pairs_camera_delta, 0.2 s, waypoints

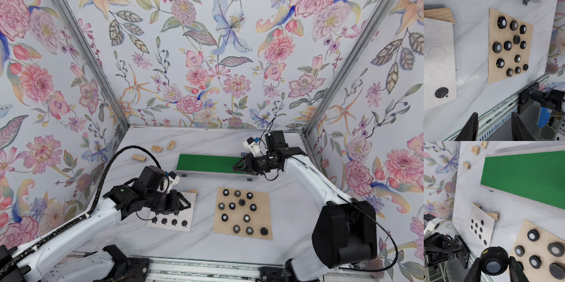R 106 112 719, -76 26 59, 65 32 69, 30. L -103 246 659, 69 40 60, 72 -42 -55, 37. Camera 809, -1 -65 -76

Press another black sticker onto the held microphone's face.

R: position x=+23 y=+10 z=+24 rotation rx=-3.1 ry=+6.8 rz=-8.0 grip=-7 | L: position x=-9 y=+21 z=+19 rotation rx=-0.4 ry=-8.3 rz=+2.7 grip=-1
